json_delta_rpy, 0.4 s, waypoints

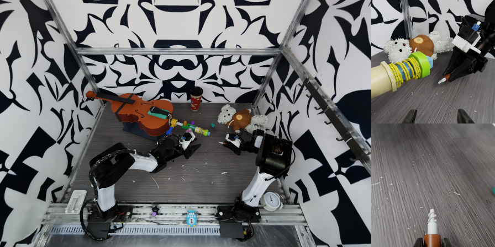R 364 -289 53, 40 78 -48, 91 -35 21, 14. L 310 -108 156, 50 -86 -12, -87 -50 -1, 35. Camera -137 -39 897, 61 -1 -79, 0 -100 1

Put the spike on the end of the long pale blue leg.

{"right": {"position": {"x": 8.9, "y": 1.9, "z": 34.5}, "rotation": {"roll": -8.4, "pitch": -22.7, "yaw": 0.5}, "grip": 0.00}, "left": {"position": {"x": 0.0, "y": 0.0, "z": -0.2}, "rotation": {"roll": 0.1, "pitch": 0.1, "yaw": 0.0}, "grip": 0.40}}
